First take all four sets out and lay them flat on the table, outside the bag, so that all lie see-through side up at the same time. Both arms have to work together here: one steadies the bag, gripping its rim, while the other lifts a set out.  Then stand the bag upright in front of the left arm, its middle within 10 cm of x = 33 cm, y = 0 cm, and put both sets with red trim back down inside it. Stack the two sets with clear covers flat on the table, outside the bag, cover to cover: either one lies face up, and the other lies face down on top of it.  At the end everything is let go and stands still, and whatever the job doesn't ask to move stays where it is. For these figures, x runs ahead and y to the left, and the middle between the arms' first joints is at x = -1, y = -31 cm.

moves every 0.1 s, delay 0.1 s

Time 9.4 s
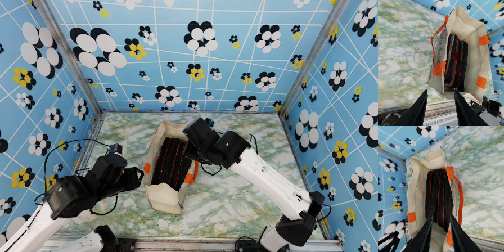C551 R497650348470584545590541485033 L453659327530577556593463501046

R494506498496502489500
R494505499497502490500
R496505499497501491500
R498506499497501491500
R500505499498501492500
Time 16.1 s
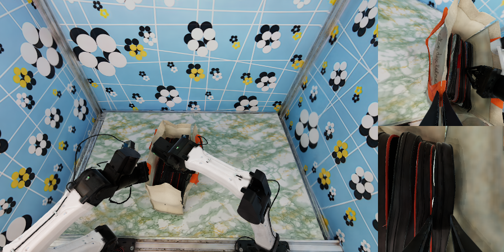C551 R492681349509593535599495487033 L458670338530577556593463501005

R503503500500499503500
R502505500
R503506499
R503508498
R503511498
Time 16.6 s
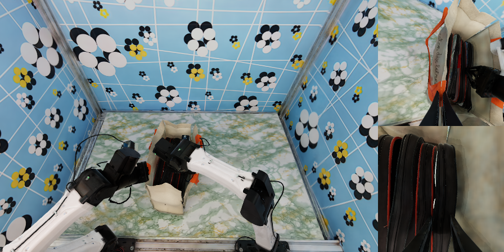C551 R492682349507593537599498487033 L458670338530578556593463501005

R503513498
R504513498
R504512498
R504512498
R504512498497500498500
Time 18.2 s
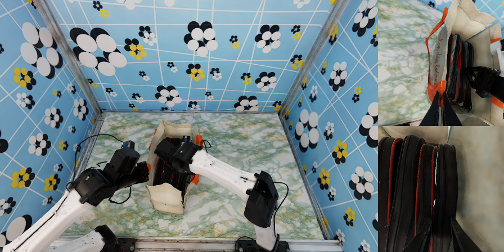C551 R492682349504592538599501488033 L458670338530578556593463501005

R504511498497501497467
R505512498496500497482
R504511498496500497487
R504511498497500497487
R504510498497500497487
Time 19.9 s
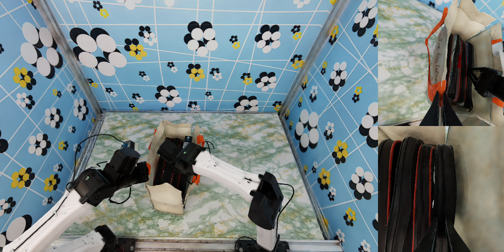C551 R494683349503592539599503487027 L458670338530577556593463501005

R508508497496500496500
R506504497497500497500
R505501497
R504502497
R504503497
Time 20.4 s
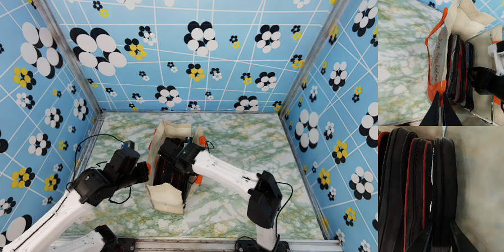C551 R495685349505593537599500487028 L458670338530577556593463501005

R503503497
R503503497
R503502497
R503503497
R503502497
R503502497
R503502497
R503502497
R502502497
R502501498
R502501498
R502501498
R502501498
R502501498
R502500498
R501500499
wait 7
R497504499
R493509500
R489514500
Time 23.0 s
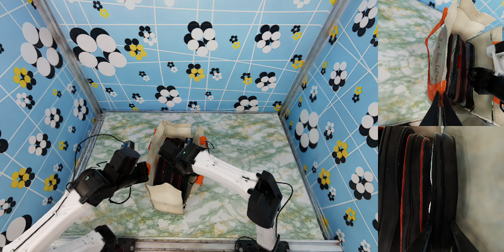C551 R495686349506593536599499487028 L458670338530577556593463501005

R486518501
R488515501
R489514503
R489513503
R488513503
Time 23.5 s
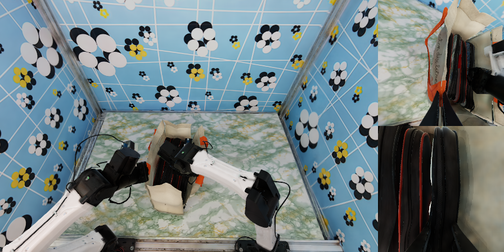C551 R495687349507594534599497487028 L458670338530577556593464501005

R488513503502500501472
R488513503502500501472
R491513503502500501481
R492512503501500500485
R493512503501499499486
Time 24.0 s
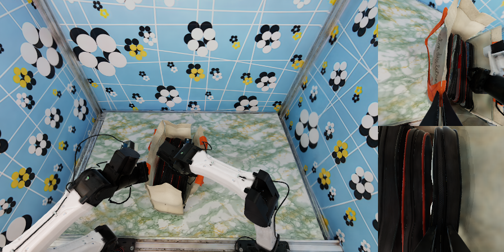C551 R494688349506594535599499485015 L458670338530577556593463501005

R493512502501498499486
R490495502
R487479503
R488459503501498501490
R490440502503498505490
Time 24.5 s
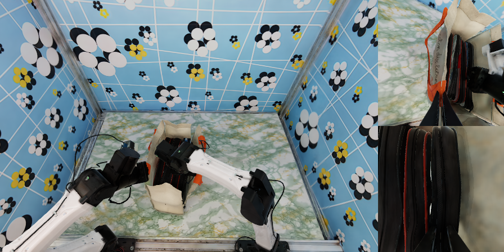C551 R493687349510594531599494485015 L458670338530577556593463501004

R496420502506498514490
R500407502508498521490
R499426501508498520490
R504419499509498525490
R508410498511498530490
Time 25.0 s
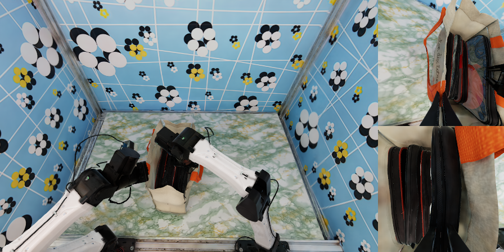C551 R495670349505595530599500485015 L458670338529577556593463502004

R505418498510498528490
R501429498511499524490
R502425499512499527490
R504418502513499532490
R501424504513499530490
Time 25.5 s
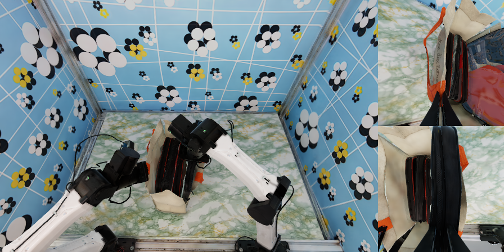C551 R502656347490596527597515483014 L458670338529577556593463502004

R504418504517499535490
R506419503519499537490
R508431506519500539490
R506440510520500538490
R504447512521500538490
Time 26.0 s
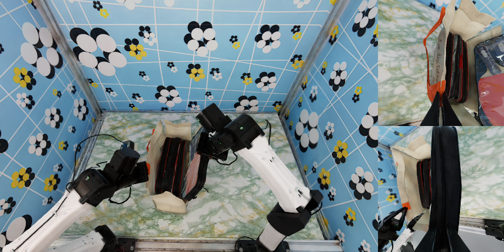C551 R512645343466590527590540480014 L458670338529577556593464502004

R505450515521500538490
R509450516522501540490
R514448515523502541490
R522447516525507537490
R529447519526512532490
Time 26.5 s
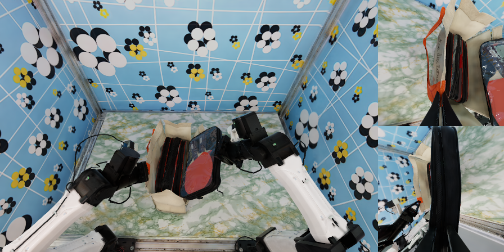C551 R522645341438573530569569476014 L458670338529577556593464501004

R524448522526513524490
R530452528526518517490
R536455532525523512490
R534457533525522508490
R542459536525526506490
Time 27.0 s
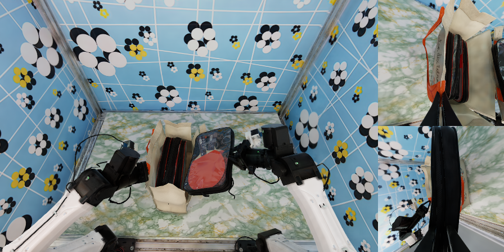C551 R533644340430558541550581470014 L458670338529577556593464501003

R548463539525529504490
R547466539524528502490
R551471544523530500490
R553475549522531498490
R542467545526523501490
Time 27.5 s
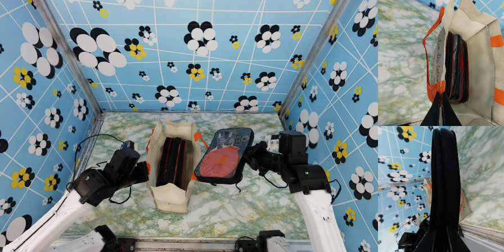C551 R550651345448562559538578451015 L458670338529577556593463502003

R531456548533515501490
R518443543536508501490
R507435537537502500490
R499429531536499499490
R497429528536497499490
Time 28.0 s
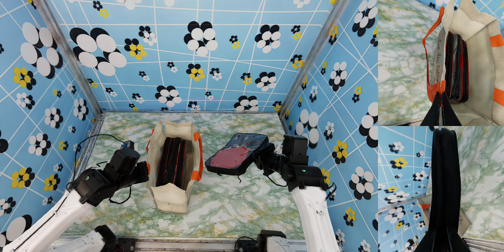C551 R559657350458563565530577444015 L458670338529577556593463502003

R497431526535497499490
R497431525534497498490
R506440534534501499490
R514451542532504499490
R516458543529505499490
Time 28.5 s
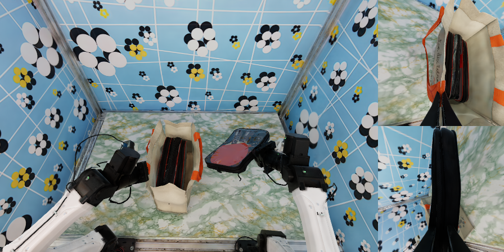C551 R560653353459557571530582451016 L458670338530577556593463502003

R519473547525506498490
R521484550522506498490
R525488554522508498490
R522482548522507497490
R522478548524507496490
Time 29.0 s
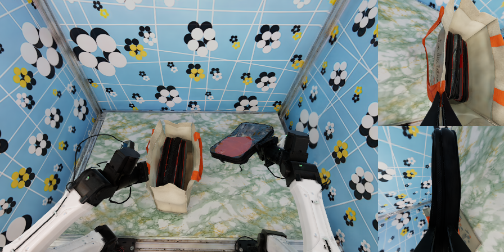C551 R567661363464556575524583449016 L458670338530577556593463502003

R524476550525508495490
R528480555525510495490
R525479549523509495490
R526479549523510495490
R526478550524510495490
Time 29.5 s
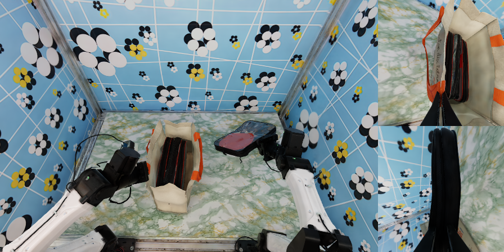C551 R573669373470555578520583448015 L458670338530577556593463501003

R529481554525511495490
R526478547524510494490
R526478547524511494490
R525476550525512494490
R527479555525513494490
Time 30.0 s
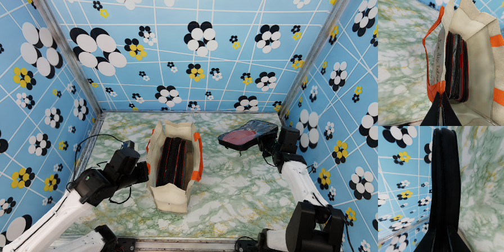C551 R579677383479555581516584448015 L458670338530577556593463501003

R524476548524512494490
R523474548525512493490
R523470551527513493490
R524472557528515493490
R520467551527513493490
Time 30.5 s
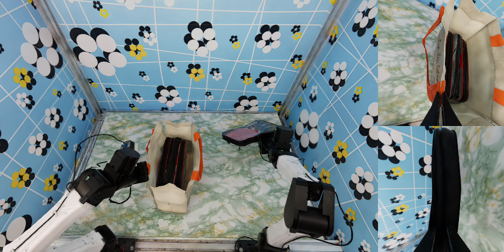C551 R586691393490557582510582444015 L458670338530577556593463501003

R518463553528513493490
R519458557530514493490
R516451552530511493490
R517456552529512493490
R515453543528511493490
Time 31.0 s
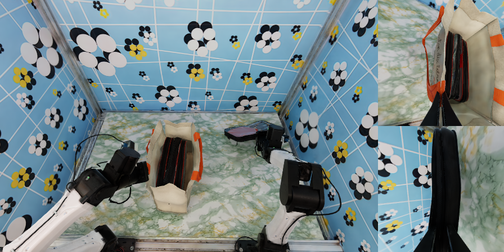C551 R590699402501556583506583444015 L458670338530577556593463501003

R517460550528513493490
R518467552527515493490
R520474555526517494490
R519473546524515494490
R520478542522516495490
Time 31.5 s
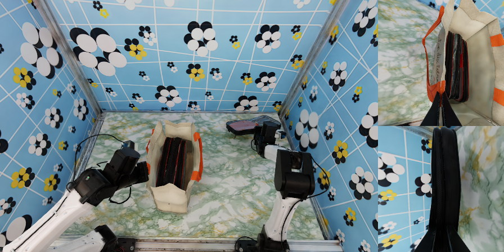C551 R592703416512549586504587450014 L458670338530577556593464501003

R522485541520518496490
R524492544520520496490
R521492535518518496490
R520496528516516497490
R519498522514515497490
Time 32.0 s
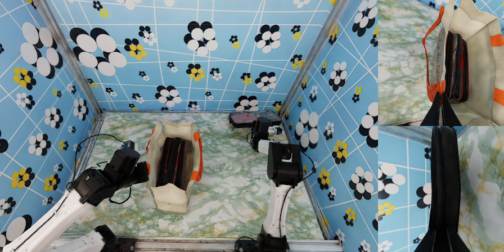C551 R596707428524542588500590457014 L458670338530577556593464501003

R518501521513514498490
R517502517511513497490
R516501513510512496490
R514502508509511496490
R513502505508510496490
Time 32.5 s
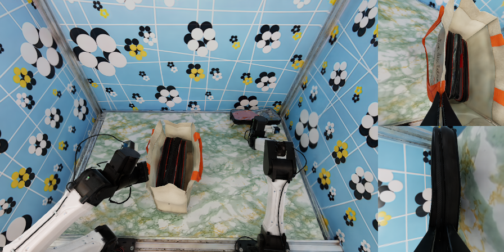C551 R597711434530538587496592461015 L458670338530577556593464501003

R512504504508508496490
R512506504508507496490
R513508504508506497490
R513509504507506497490
R514507504507505497490
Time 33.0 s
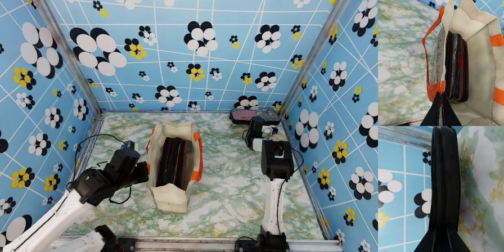C551 R596712435532536587496593463015 L458670338530578556593464501003

R514506503506505497490
R514506503506505497490
R514506503506504497490
R515506503506504497490
R515505503505504497490
R515505502505504497490
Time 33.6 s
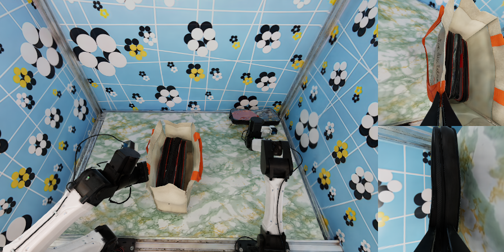C551 R596713435533536587496593463015 L458670338530578556593464501003

R515505502505504497490
R515505502505504497490
R515506502505504497490
R515505502505504497490
R515505502505504497490
R515505502505504497490
R515507502504504497540
R515508501502504497540
R515507493496504497538
R512498487493504497509
R510492474493504496505
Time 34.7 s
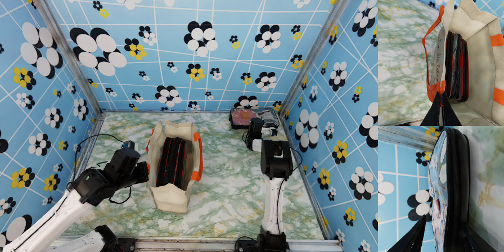C551 R597716434533541585496591458061 L458670338530578556593464501003

R510494460493504496500
R509492457496504496500
R511483461499498496500
R512473466501492497500
R513460475503484499500
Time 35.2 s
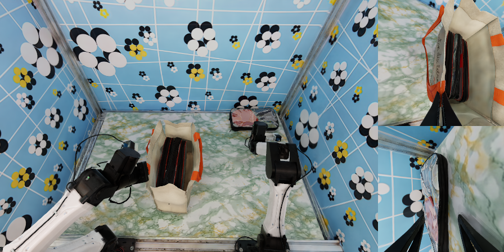C551 R599715418530553579495584446061 L458670338530578556593464501003

R512450485506479500500
R501447489506474500500
R488452484505471499500
R468458474502471498494
R455461466501473497494
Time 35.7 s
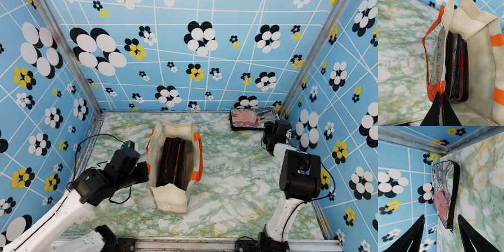C551 R602696410505552585504585448059 L458670338530578556593464501003

R454467466501478496493
R460472470502482495500
R462478475502485495500
R472488483501489495500
R474487484502490495500
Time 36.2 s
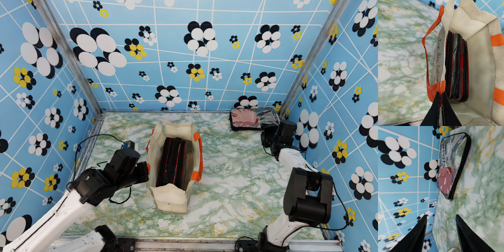C551 R587684397485554583515584448053 L458670338530578556593464501003

R474484482503490495500
R470480478503489495500
R476482484504491495500
R476482485504491495493
R475485483503491495493
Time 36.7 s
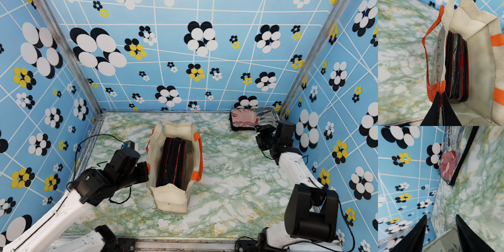C551 R578677389476555580521584449050 L458670338530578556593464501003

R470483479502489495500
R477484485503491495500
R477484485504491495500
R476483485503491495500
R471477482504489495500
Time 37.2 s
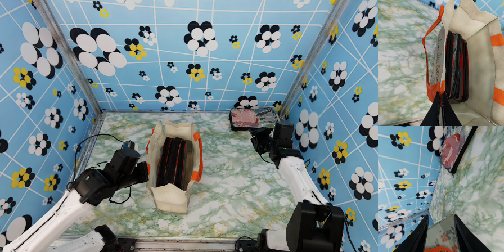C551 R567672380467558575528581449047 L458670338530578556593464501003

R477477488506491496500
R478475489506491496493
R476475488506491496493
R471472484506489496500
R477474490507491496500
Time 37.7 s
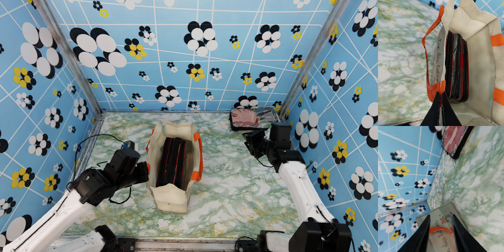C551 R557666371458560568534580451040 L458670338530578556593464501003

R478474490507492496500
R477475489506491496500
R471473485506490496500
R479475490507492496500
R478476490507492496493
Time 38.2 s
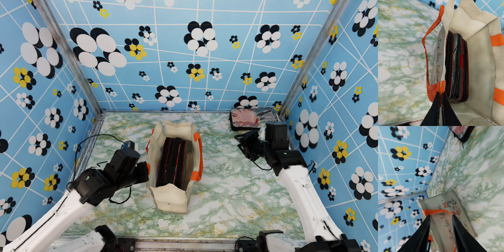C551 R546657363450560562541580455040 L458670338530578556593464501003

R477477489506492496493
R471474486505490496500
R479477492507493497500
R478479495506493496500
R473483495505493495500
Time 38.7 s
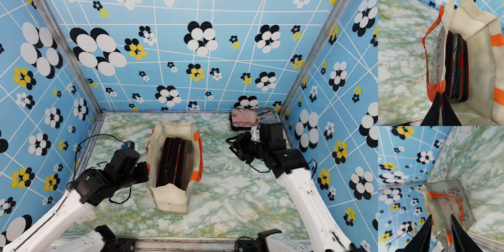C551 R536650355443562554546579459034 L458670338530578556593464501003

R464481494505490494500
R473486501505494494500
R473492507504495493500
R469497510503494491500
R459496510503492490500
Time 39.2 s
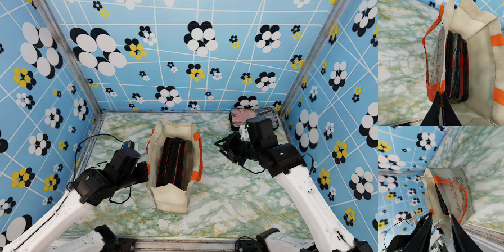C551 R523645349439566543556575465034 L458670338530578556593464501003

R468496512505494492500
R469499514505495491500
R467501517505494489500
R459502518505492488500
R456505518505491488500
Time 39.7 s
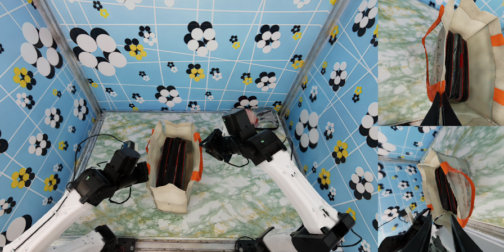C551 R508644349441574533568567471034 L458670338530578556593464501003

R457507517504491487500
R468505517505493490500
R469506516505493490500
R471508515504493490500
R466510515504492489500
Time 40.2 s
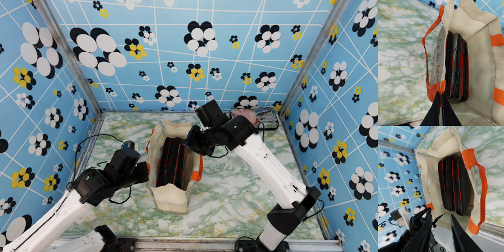C551 R494644351446581524578559477034 L458670338530578556593464501003

R466517514504492487500
R478533512503494482500
R487545511502496478500
R495542511503498480500
R498544512504498480500
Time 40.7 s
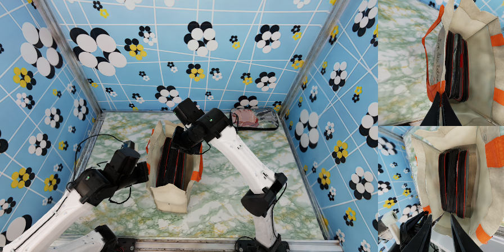C551 R486653351460590515589542482034 L458670338530578556593464501003

R500542513505499481500
R499543514506499482500
R497538515505499485500
R496536515505499486506
R496531516506499488506
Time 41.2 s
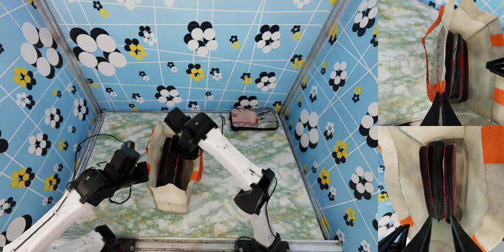C551 R488664351477596513595525482036 L458670338530578556593464501003

R496529514506498489500
R495528513506498490500
R495527513506498491500
R494526514505498491500
R493525514506498492500
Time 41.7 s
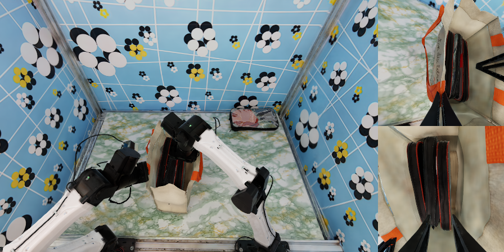C551 R489669351485598512597517482039 L458670338530578556593464501003

R493524514506498492500
R493521513506498493500
R493520513506498494500
R493519513506498494500
R493517513506498495500
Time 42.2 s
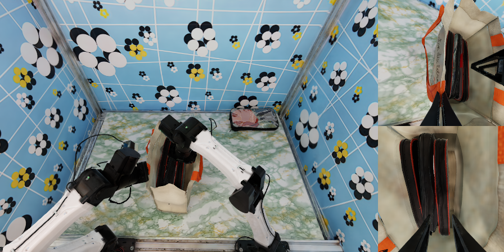C551 R489672351489599512598513483039 L458670338530578556593464501003

R493516513505498496500
R493516513505498496500
R493515513505498496500
R494513511505499497500
R494507508504499499500
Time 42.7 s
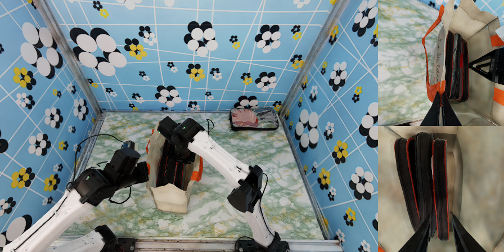C551 R488676353493599514598509484039 L458670338530578556593464501003

R496501506503500500500
R497498504
R498498503
R498497501
R498496500
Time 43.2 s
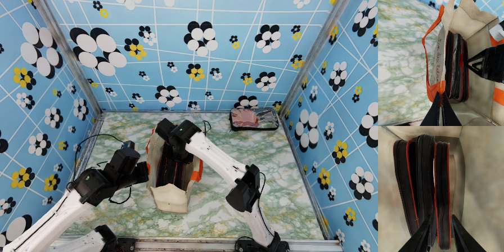C551 R487677354494598516598509485039 L458670338530578556593464501003

R499497500
hold
R501501498
R502502497
R501502498
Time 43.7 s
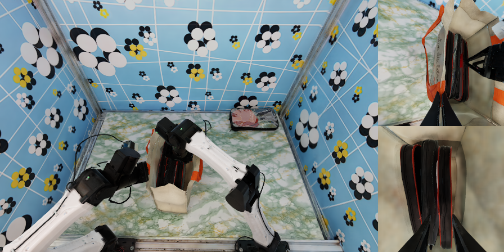C551 R486676355493598517598510485039 L458670338530578556593464501003

R501502498
R501502498
R501501498
R501502498
R501502498
R506506499499497496500
R510509499499494493500
R509507500500494493500
R507504501500496495500
R505506502501497496500
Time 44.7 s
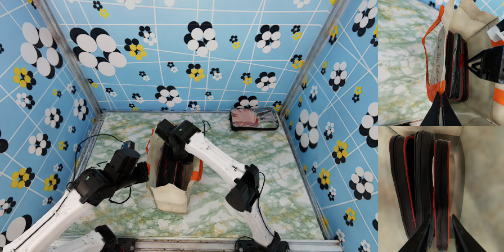C551 R488678354497599515599505488039 L458670338530578556593464501003

R504511503500498497500
R503511503500499497500
R501508505
R499506506502499500500
R499508506
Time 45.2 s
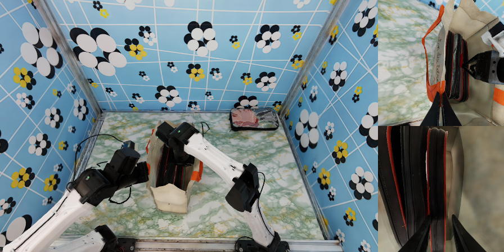C551 R489682353500599512599501489039 L458670338530578556593464501003

R500508506501499499500
R501510505
R502513505
R503514505500500497500
R504513505500500497500
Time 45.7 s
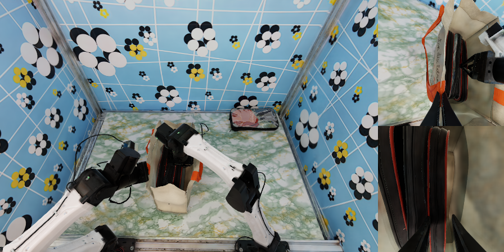C551 R488683353498599514599503490039 L458670338530578556593464501003

R504512504499500496500
R504513504499500496500
R505512504499500496500
R505512505499501496500
R505512504499500496500
R504512503499500496500
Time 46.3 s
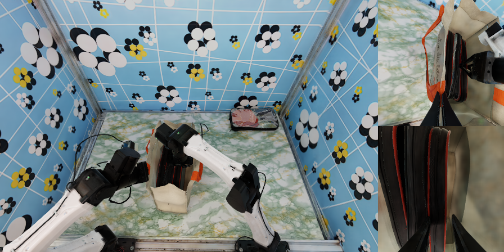C551 R487683353498599514600503491039 L458670338530578556593464501003

R504512503499500496500
R503502502
R500487503503501503500
R500483502503501504500
R499483502503501504500
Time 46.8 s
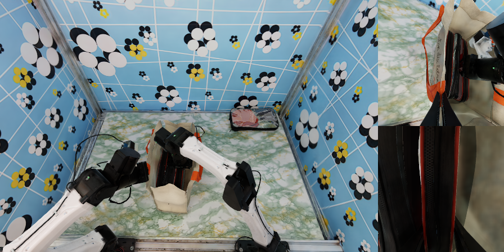C551 R489691353505599510600496491039 L458670338530578556593464501003

R499483502503500504500
R499485501503500504500
R499489500502500503500
R499496500
R499502500
